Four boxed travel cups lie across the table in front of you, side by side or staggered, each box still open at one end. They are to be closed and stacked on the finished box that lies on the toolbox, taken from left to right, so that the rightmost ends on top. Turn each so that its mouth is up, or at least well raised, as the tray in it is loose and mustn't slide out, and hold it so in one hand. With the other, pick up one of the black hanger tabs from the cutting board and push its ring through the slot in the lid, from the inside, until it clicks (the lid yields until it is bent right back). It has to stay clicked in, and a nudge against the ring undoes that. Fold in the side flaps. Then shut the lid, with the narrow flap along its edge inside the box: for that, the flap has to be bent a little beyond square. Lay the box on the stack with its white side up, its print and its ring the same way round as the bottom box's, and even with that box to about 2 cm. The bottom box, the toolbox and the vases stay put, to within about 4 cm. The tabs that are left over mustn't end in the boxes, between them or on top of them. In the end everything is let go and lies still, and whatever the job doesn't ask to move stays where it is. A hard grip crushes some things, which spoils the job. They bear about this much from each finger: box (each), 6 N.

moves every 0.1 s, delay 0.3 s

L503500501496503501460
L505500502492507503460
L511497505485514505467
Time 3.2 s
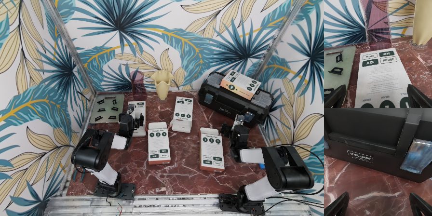C552 R607705373530537588595495470090 L459702391502534594599512494090

L515491509481519507488
L520491510473526510494
L524500505464532512500
L526509498457536514500
L527520490451538516500
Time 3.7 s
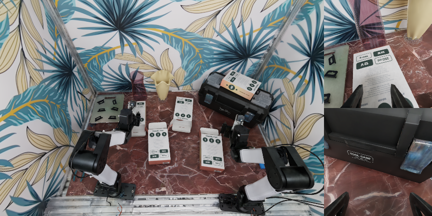C552 R607705373530537588595495470090 L462700395511546588597514481040

L525530481450539519500
L523530475451539521500
L520529471460539528500
L519526470468541534500
L515524470476542538500
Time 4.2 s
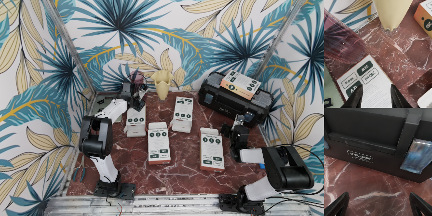C552 R607705373530537588595495470090 L472696406527580554578514439040

L508521477481541540500
L499517482485535536500
L493514486487530533500
L489518486489522526500
L489522487491516520500
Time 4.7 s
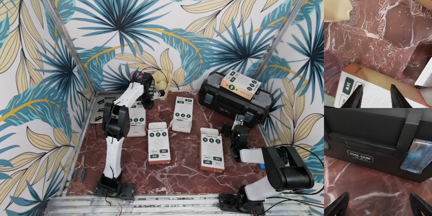C552 R607705373530537588595495470090 L483703405509598520534516407040

L489531487493510513500
L491538490494506509500
L488534492495503506500
L487522497498502503500
L482512498
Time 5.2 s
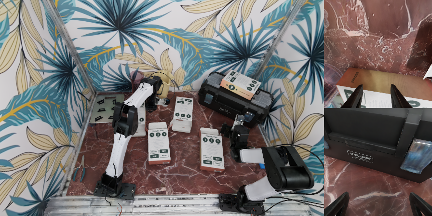C552 R607705373530537588595495470090 L483711404488599513508514401040

L477505497
L472497498
L471489500
L469486499
L468488497
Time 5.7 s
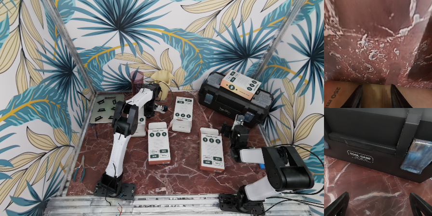C552 R607705373530537588595495470090 L479722401486599509505510401040

L474491496
L482492495
L490482490498504502500
L494473484497508502500
L497460478496512501500
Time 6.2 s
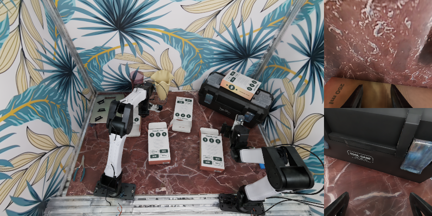C552 R607705373530537588595495470090 L472720403487599511505512401040

L500450474496516501500
L502452470495518500500
L502459468494520500500
L502474463493524499500
L501487458491527499500
